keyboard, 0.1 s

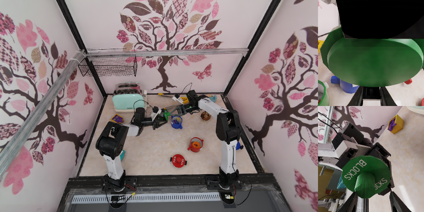R 78 686 510, -94 23 -24, 6 84 55, 48. L 32 731 488, 97 16 18, 21 -21 -95, 22. Camera 879, -1 76 65, 100 1 0

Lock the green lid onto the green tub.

R> d5 r2 w1 i1 x1 L> x22
